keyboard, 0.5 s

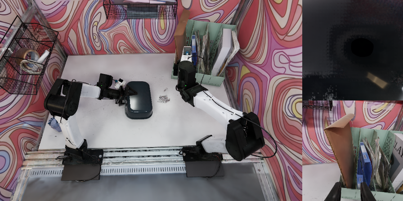R 162 594 587, 15 15 98, 99 -6 -14, 28. L -120 825 512, 88 46 8, 46 -89 8, 91. Camera 882, -1 86 51, 100 1 0

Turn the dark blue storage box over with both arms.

R> d9 f4 s11 j1
